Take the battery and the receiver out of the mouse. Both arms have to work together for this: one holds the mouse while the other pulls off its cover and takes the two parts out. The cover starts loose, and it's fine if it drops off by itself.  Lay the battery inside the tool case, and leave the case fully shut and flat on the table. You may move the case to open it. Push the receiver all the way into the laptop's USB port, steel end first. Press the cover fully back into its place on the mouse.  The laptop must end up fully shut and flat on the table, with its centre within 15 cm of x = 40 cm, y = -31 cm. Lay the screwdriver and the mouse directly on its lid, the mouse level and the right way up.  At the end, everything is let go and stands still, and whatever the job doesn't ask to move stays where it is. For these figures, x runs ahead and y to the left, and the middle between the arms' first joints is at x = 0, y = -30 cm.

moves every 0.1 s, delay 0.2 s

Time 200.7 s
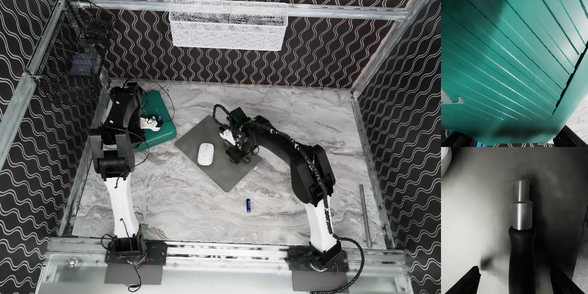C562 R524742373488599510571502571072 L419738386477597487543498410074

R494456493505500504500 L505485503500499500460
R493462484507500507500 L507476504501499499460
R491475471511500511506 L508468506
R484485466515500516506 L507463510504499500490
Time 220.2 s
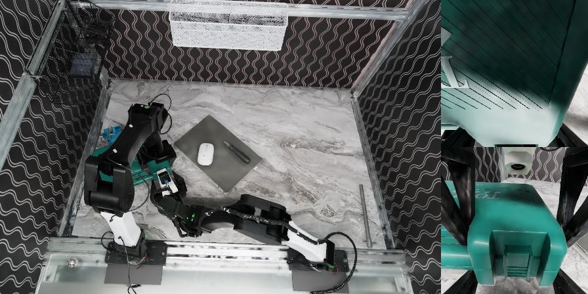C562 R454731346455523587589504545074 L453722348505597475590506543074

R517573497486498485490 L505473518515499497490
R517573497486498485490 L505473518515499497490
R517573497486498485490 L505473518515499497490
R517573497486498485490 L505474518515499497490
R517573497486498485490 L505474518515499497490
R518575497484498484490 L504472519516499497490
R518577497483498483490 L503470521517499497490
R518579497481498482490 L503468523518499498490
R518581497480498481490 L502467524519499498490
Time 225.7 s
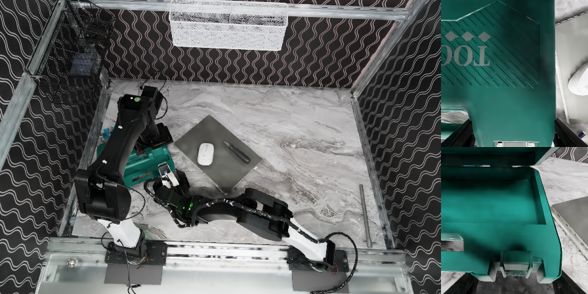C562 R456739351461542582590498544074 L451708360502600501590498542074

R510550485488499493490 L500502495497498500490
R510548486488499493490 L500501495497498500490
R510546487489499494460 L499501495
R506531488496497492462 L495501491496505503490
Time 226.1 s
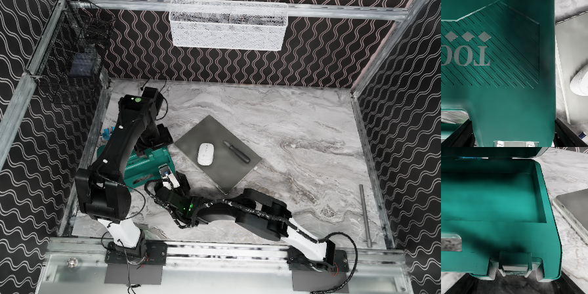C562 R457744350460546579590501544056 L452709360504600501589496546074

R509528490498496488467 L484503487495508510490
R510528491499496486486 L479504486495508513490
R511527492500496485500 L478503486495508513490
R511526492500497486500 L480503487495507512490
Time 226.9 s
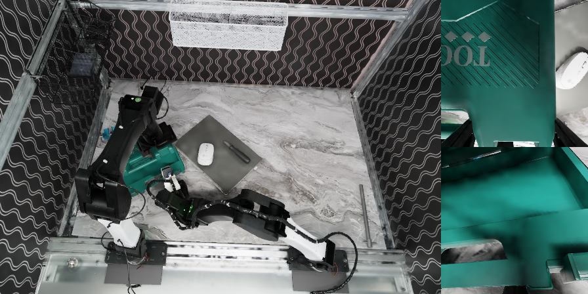C562 R455746348457548577590511543000 L456708360513599501588488546074

R516525499500499485500 L485502495498501510490
R517525500500499485500 L487502495498500509490
R517525500500499486500 L490502497498499506490
R517525500500500486500 L498501501
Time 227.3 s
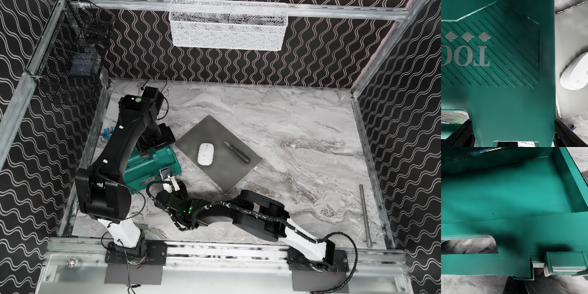C562 R454746347456548576589511545000 L454709359507600499590494544074

R517525500500500486500 L503501501
R517525500499500486500 L504501501
R517525500499500486500 L504501501
R519518497499500486500 L504501501
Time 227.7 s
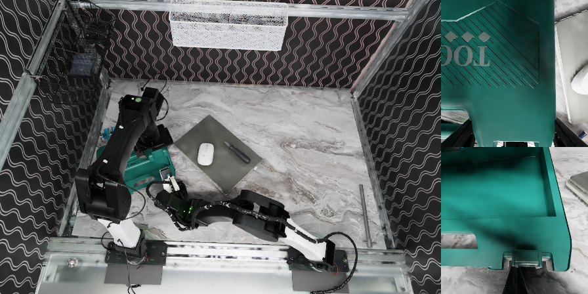C562 R454746347456548576589510545000 L451709358502600499590499543074

R520511494499500486500 L504501501
R525503485499500486500 L504501501
R530494476499500486500 L504501501
R535487467500500487500 L503501501
R534479464500501490500 L503501504
R542470470495504492514 L503501506503500498490
R550461479489509493510 L503501506503500499490
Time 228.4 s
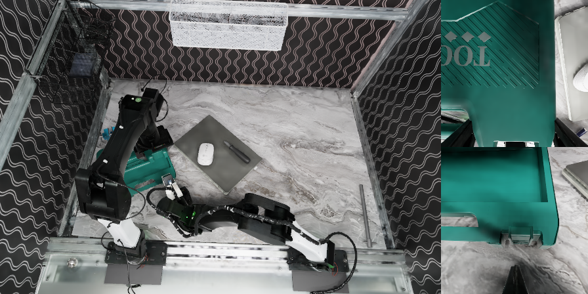C562 R458746340458552574588505547000 L451709357502600496590499544074

R562452490481513493522 L503503505503500499490
R567443494476516494513 L504506503
R573443497473518495523 L504509500
R579451499471519493516 L505511497
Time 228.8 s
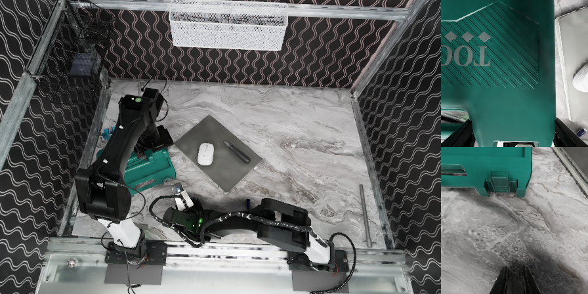C562 R474743327468570564590500544020 L452709357502600497590499544074

R581465498471518492510 L506509494
R581474496471516492500 L506507493503500499490
R580483495472515493500 L505503493504500499490
R582491494473514494500 L504503493504500499490
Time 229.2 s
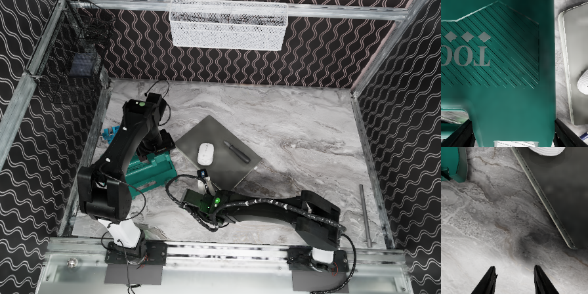C562 R496734325485589543596504526039 L453714356503600495590500544074

R576495495475512494500 L504503494
R569495495477510496500 L504504494
R551491497483506498500 L503502495
R540489498488503500500 L503501495
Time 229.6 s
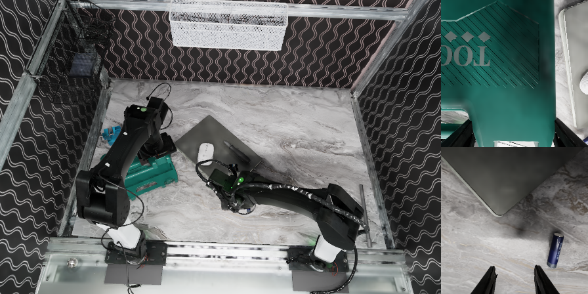C562 R521736323499599513600500507040 L453715355502600498590499544074

R522486500495499502500 L503501495
R511484502500497503500 L503500495
R505483505504496503500 L503500495
R503483507506496503500 L503500495
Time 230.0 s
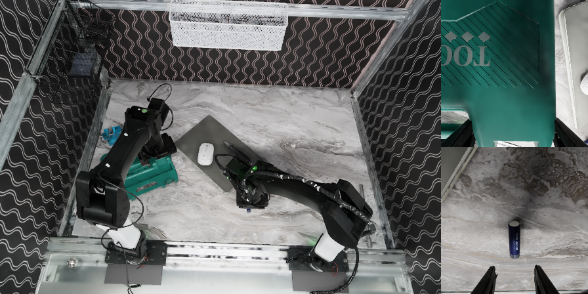C562 R532738321502600495600498498040 L453716354501600499590499544074

R503483509507496503500 L503500496
R503483509507497503500 L503500496
R503485509506498502500 L503500497
R504490508505499500500 L503500497
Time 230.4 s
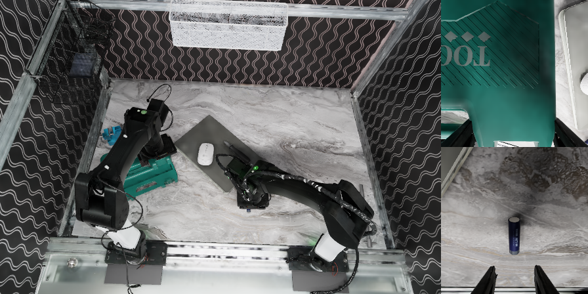C562 R532737320500600494600500500040 L453716354501600500590499544074

R503496506503499499500 L503500497
R501498505 L503500497
R499498503 L502500498
R498498503 L502500498
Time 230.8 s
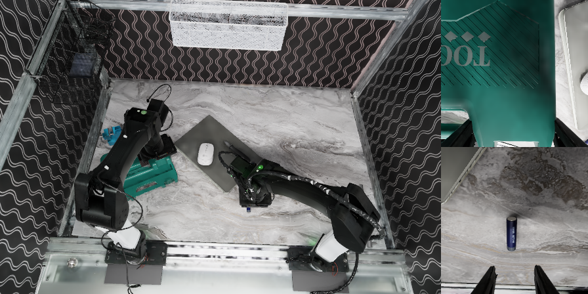C562 R534734321500600498600500502040 L453716354501600500590499544074

R497498502 L502500498
R497498501 L502500498
R497498501 L502500498
R498499501 L502500498
L502500498
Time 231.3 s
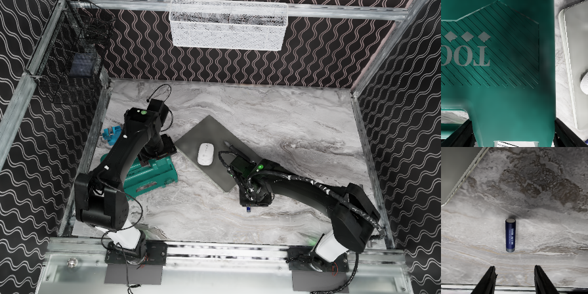C562 R534734322500600499600500502040 L453716354502600500590499544074

L502500498
L502500498
L502500499
hold
hold
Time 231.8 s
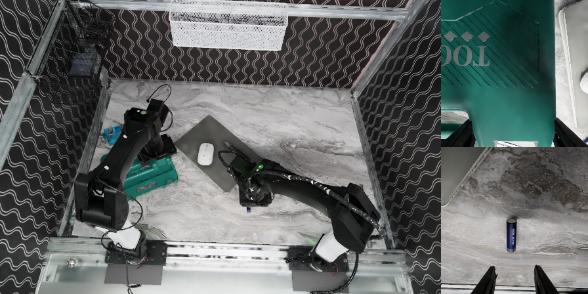C562 R534734322500600499600500502040 L454716354502600500590498544074

hold
hold
hold
R497512501500501500496 L499498503499499500507
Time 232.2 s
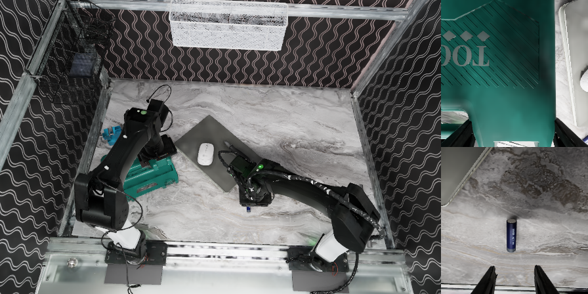C562 R534734322500600499600500502040 L454716353503600499590498544074

R495525501 L497495505
R496535501 L496490508498500499500
R499543498 L493488513498500500500
R501539497 L488488518501501503500
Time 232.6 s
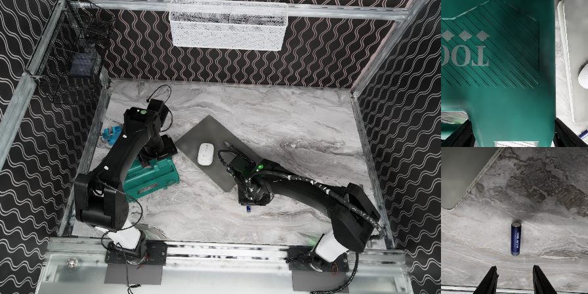C562 R532735323498600501600502502037 L455715352506600497589496545074

R500532498 L485489519503502506500
R500525497 L483489521506503509500
R501522496 L481488523509504511500
R503518495 L478488526511504513500
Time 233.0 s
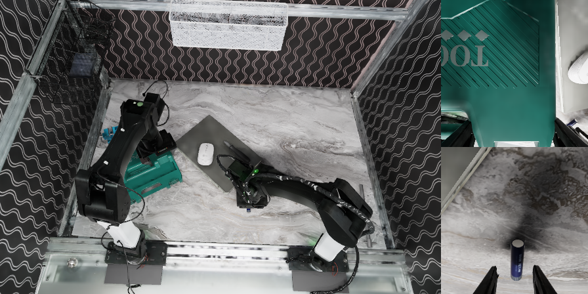C562 R532744324498600500600502502037 L456711354512599493588493548074

R504515494498500498500 L475488528512503514500
R505514494498500497500 L473488531513503515500
R506513493497500497500 L472489533513503516500
R506512493497500497500 L471490533513504517500
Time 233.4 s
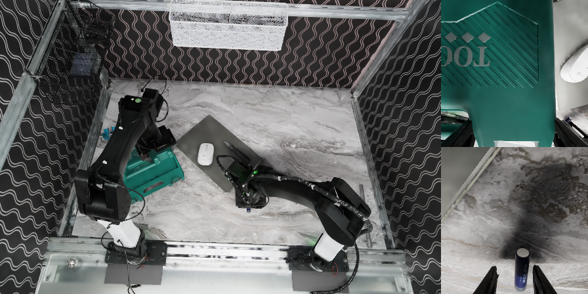C562 R531745324497600502600503502037 L456708356513599496587491548074

R506512493497500496500 L470490533513504517500
R506511493497500497500 L471491531513504517500
R504508495 L471492529512503517500
R502503497 L472494527511504517500
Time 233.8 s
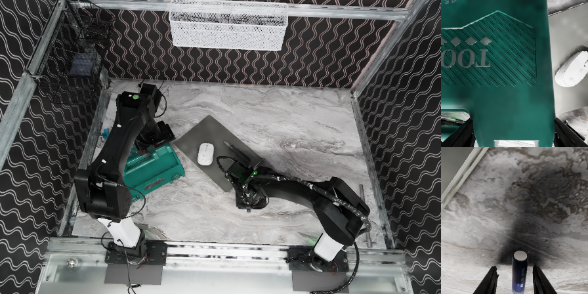C562 R532747324498600500600502502037 L455705359512599499587490548074

R502503497 L473495526511503517500
R502503497 L473495524511503516500
R502503498 L473496524510503516500
R502503497 L473496524510503516500
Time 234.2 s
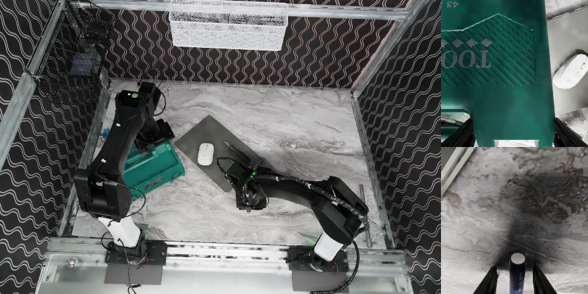C562 R532748323499600500600501502037 L454705361512599501587489548074

R502503497 L474496523510503516500
R502503497 L475496521509503516500
R502503497 L477497516508502515500
R502503497 L479498512506501513500
R502503497 L482499507504500512500
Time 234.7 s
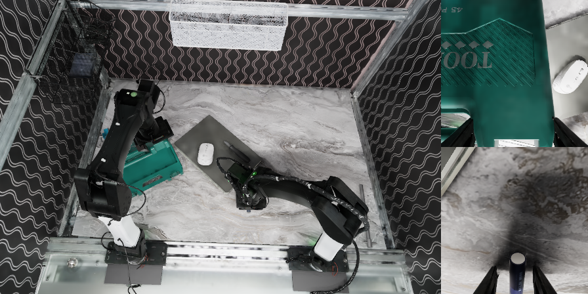C562 R532748323499600500600501502037 L453704364508600505589490545074

R502503497 L485500504502499510500
R502503497 L488500501501499508500
R502503497 L492500499500499505500
R502503497 L495500498499499503500
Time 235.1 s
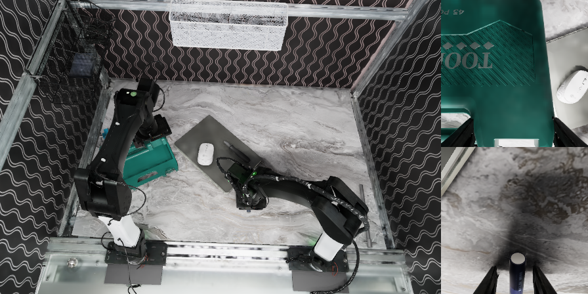C562 R532748323499600500600501502037 L450704367502600510590494543074

R502503497 L498500498
R502503498 L499500498
R502503498 L500500498
R502503497 L500500498
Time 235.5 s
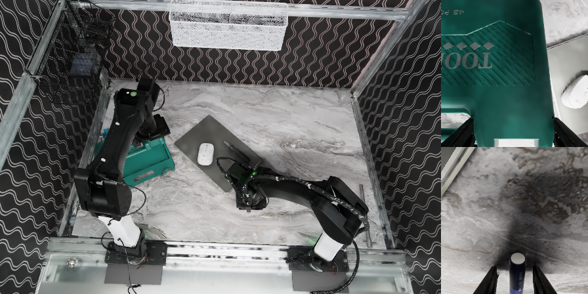C562 R532748323499600500600501502037 L448704367498599510590497544074

R501503497
R502503497
R502503497
R502503497 L501501498
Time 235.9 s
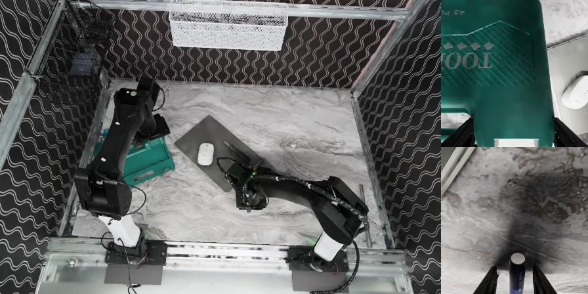C562 R532748323499600500600501502037 L448703367498599510590497544074

R502503497 L501501498
R502503497 L501501498
R502503497
R502503497499500499491 L501501498500500500490
R502503497499500499491
R501503498499500500482
R501503498499500500482
R501503498499500500485
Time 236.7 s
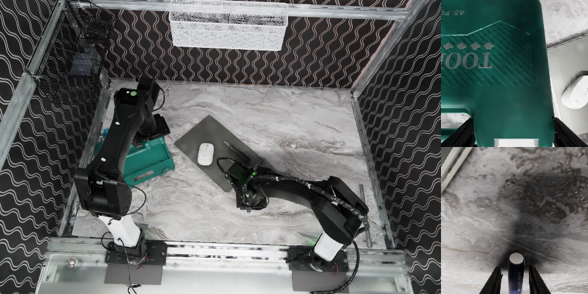C562 R532748323499600500600501502026 L448703367498599510590497544074

R501503498499500499489
R501503498499500499490
R501502498499500499495
R501503498499500499495
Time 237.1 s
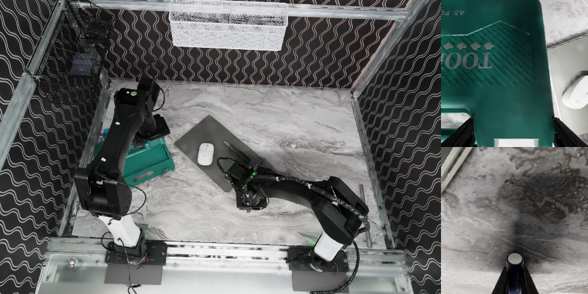C562 R532748323499600500600501502013 L448704367498599510590498544074

R501490498499500500495 L500498501
R501478498 L500498501
R496462499 L500498501
R491446502500501501490 L501498501
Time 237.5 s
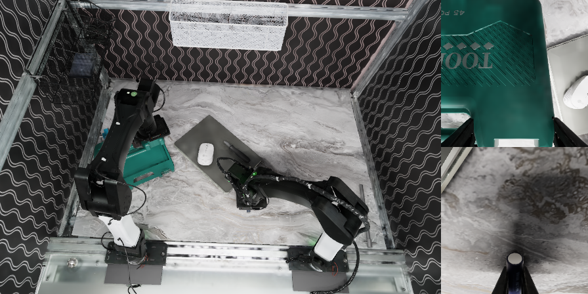C562 R533748323500600500600500502013 L448704367497600509590498544074

R465446512506510511490 L501499499499500499490
R446455515509518519490 L501499498497500498490
R432467517510525524490 L502500497495500497490
R420473522511529527490 L504501495493500496490
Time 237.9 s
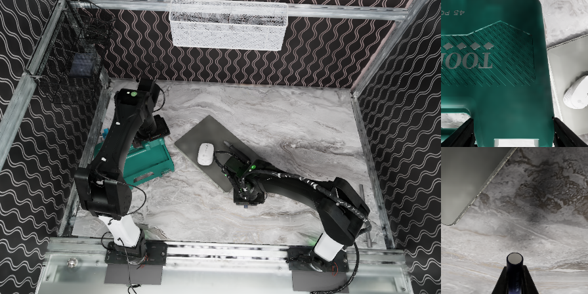C562 R529739325498600500600502499013 L448704367497600509590498544074

R410475529513531530490 L505502494491500496490
R406476532514532531490 L505506494489500495490
R406474535515533532490 L506508493488500494490
R406470538516535533490 L506508492488500494490
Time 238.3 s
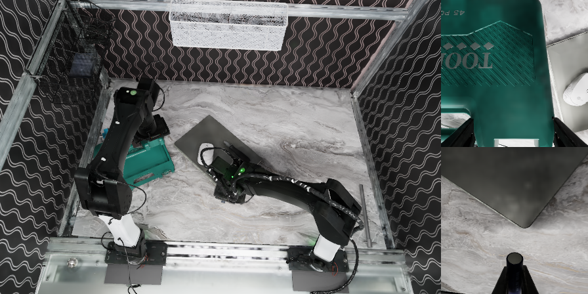C562 R507735329478597512594524474013 L448703366498600507590499544074

R406466541517535534490 L506507491488500494490
R407464542517536535490 L506506491488501494490
R417466542515530530490 L505506492489501495490
R427469542513525525490 L505505492490501495490
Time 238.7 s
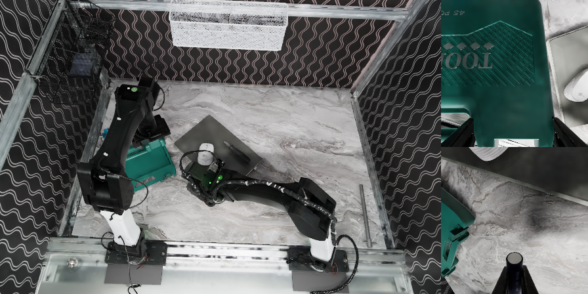C562 R481735336462587532574549454013 L449704365501600500590499545074

R445473541510517518490 L504505492491500496490
R458477538508512512490 L504504493492501496490
R471481530507507508490 L503504494493501496490
R478483525506505505490 L503504495493501497490
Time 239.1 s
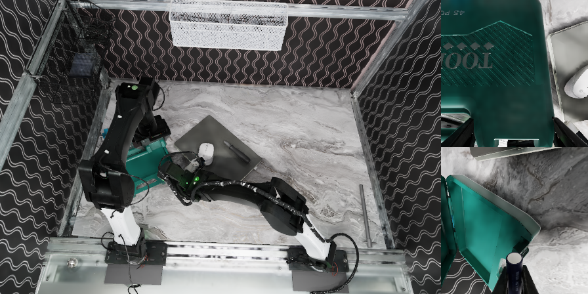C562 R460734346455576548553565446013 L449705364502600497590499545074

R489484518505504503490 L503504495493500497490
R494483516505503503490 L503504495494500497490
R498482513504503502490 L502503495496500498490
R498482512504503503490 L501501495
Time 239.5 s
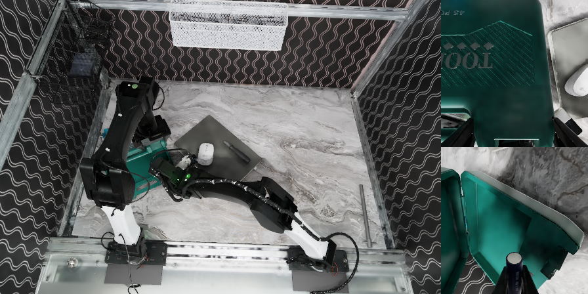C562 R453734350454573550549568446013 L450705364504600493590499544074

R497481512505503503490 L500500497
R497481512505503503490 L500500498
R497483511504503503490 L500500498
R498487508503502502490 L500500498
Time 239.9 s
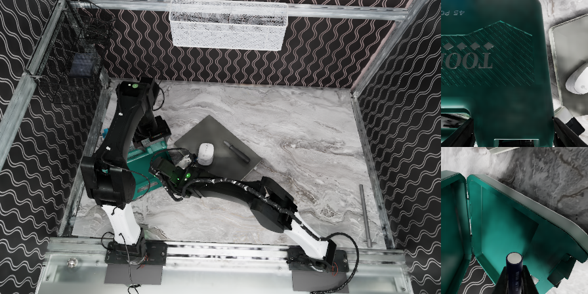C562 R453733351454573551549568446013 L450706363505600492590499544074

R500494504 L500500498
L500500498
L499500498
L500500498
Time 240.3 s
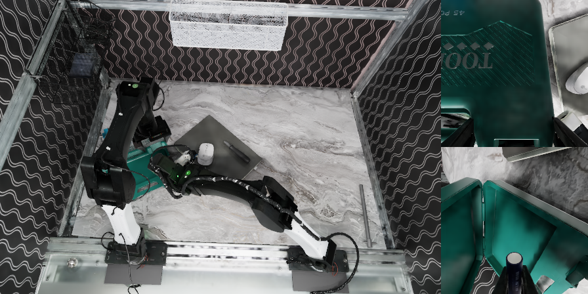C562 R453729353454570554546571447013 L450706363505600492590499544074

L500500498
L500500498
L500500498
L500500498
L500500498
L500500498
L500500498
L500500498
L500500498
L500500498
L500500498
L500500498
L500500498
R496505502500499500506 L500500498
R493510506 L500500498
R488517511 L500500498
R484524517 L500500498
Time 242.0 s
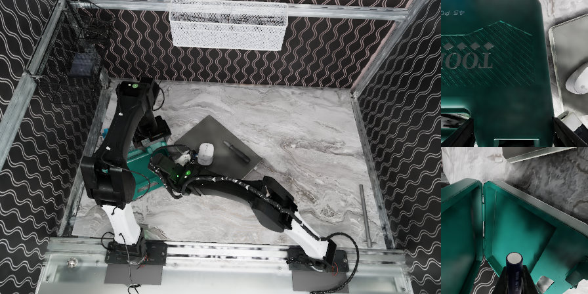C562 R453729353454570554546571447013 L450706363505600492590499544074

R484528519 L500500498
R484527519 L500500498
R486522515 L499500498
R488518511 L500500498
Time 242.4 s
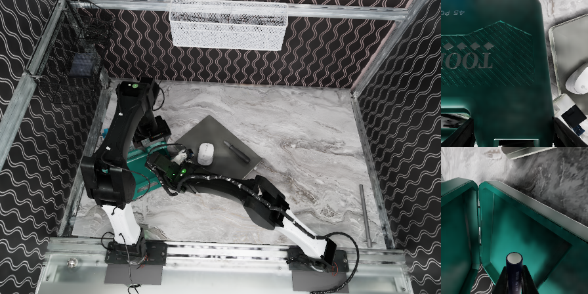C562 R449736358454570555546571447014 L450706363505600492590499544074

R491516508 L500500498
R493516507 L500500498
R494515506 L500500498
R496514505 L500500498
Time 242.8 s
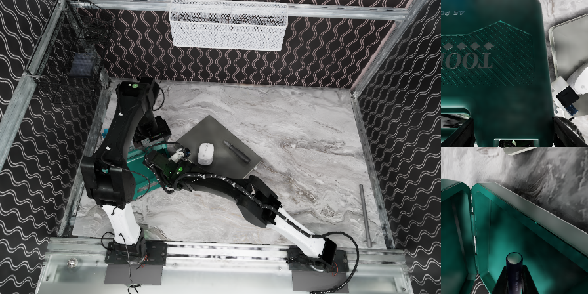C562 R445740362454570555546572447014 L450706363505600492590499544074

R497511504 L500500498
R498508503 L500500498
R499506502 L500500498
R498506502 L500500498
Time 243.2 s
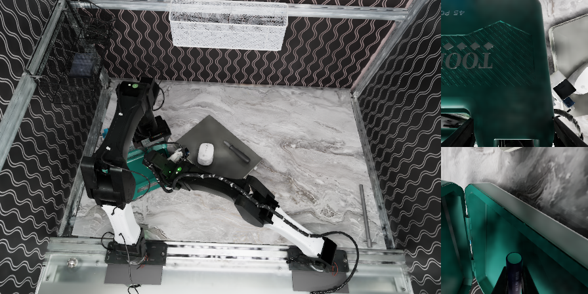C562 R444742363454570555546571447014 L450706363505600492590499544074

R499506502499499500514 L500500498
R499505501499500500511 L500500498
R500505501499500500507 L499500498
R499503500 L499500498
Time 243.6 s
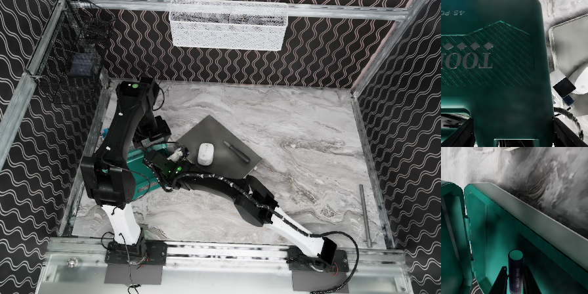C562 R444743363454570554546571447021 L450706363505600492590499544074

L500500498
L500500498
L500500498
L500500498
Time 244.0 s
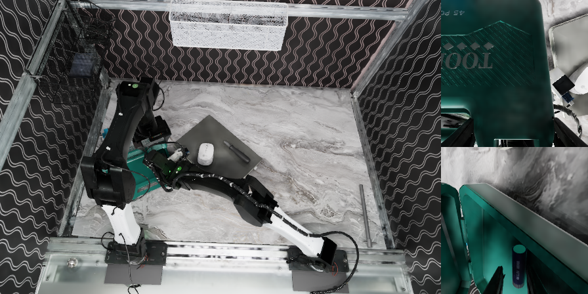C562 R444744363454570554546571447025 L450706363505600492590499544074

L500500498
L500500498
L500500498
L500500498
L500500498
L500500498
L499500498
L500500498
L500500498
L500500498
L500500498
L500500498
L499500498
L499500498
L500500498
L500500498
L500500498
L499500498
L500500498
L500500498
L500500498
L499500498
L500500498
L500500498
L500500498
R503494497 L500500498499500500506
R506489494 L500500498
R512479487 L500500498
R519467481 L499500498
R528454473 L499500498
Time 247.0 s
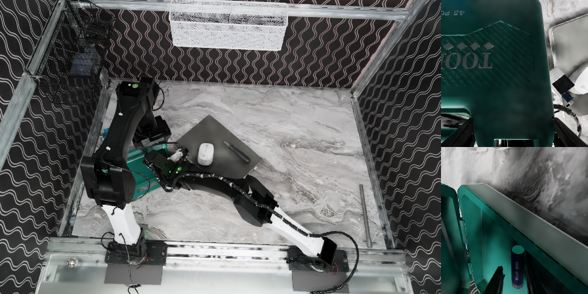C562 R444744363454570554546571447025 L450706363505600492590499544074

R529444467 L499500498
R535440464502500502500 L499500498
R541440466503500504500 L499500498
R556451472503501504500 L500500498
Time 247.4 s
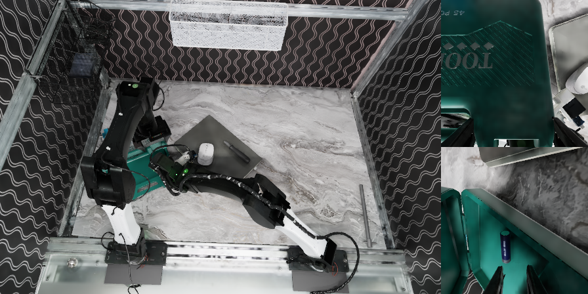C562 R453737355456574552548568445025 L450706363505600492590499544074

R565460478504501505500 L500500498
R569466480504501505500 L500500498
R569467481504501506500 L500500498
R562467484505501507500 L502503493502500500500
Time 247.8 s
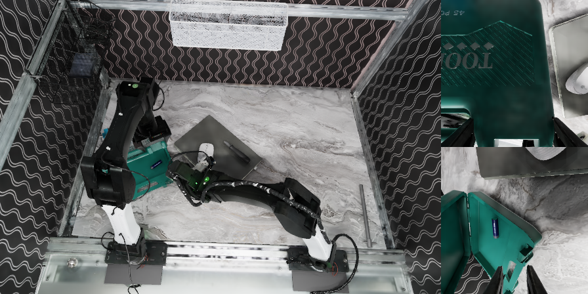C562 R472728344457575551550566445025 L450706363505600492590499544074

R559469486505500506500 L505507488505500500500
R546475489504500505500 L509515481506500501500
R537481491503499504500 L513519481508500502500
R522487495503499503500 L516526488510500503500
